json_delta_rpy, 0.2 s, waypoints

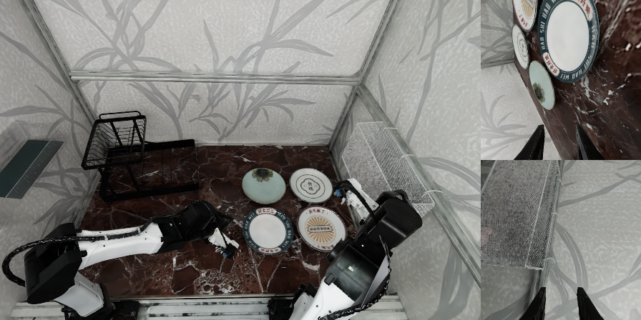R 155 -463 439, 69 -70 -17, 12 -12 98, 31. L 247 -70 134, 46 -63 -62, -36 51 -78, 32. Camera -136 -85 902, 66 -3 -75, -2 -100 3

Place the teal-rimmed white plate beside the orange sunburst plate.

{"right": {"position": {"x": 0.0, "y": 0.0, "z": 0.2}, "grip": 0.35}, "left": {"position": {"x": -3.7, "y": 24.5, "z": -5.2}, "rotation": {"roll": 3.1, "pitch": 2.5, "yaw": 1.3}, "grip": 0.34}}
